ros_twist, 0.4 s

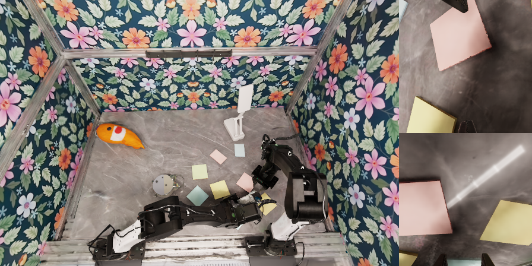R 232 -288 58, -19 18 -97, -69 -73 0, 30. L 187 -186 39, 65 -24 -72, -73 -48 -50, 0. Camera -111 -15 988, 57 -1 -82, -2 -100 0

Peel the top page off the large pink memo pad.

right_twist: {linear: {x: 0.026, y: 0.018, z: -0.015}, angular: {x: 0.00, y: 0.01, z: 0.06}}
right_gripper: {position: 0.030}
left_twist: {linear: {x: 0.001, y: 0.004, z: -0.007}, angular: {x: 0.02, y: -0.01, z: 0.00}}
left_gripper: {position: 0.000}
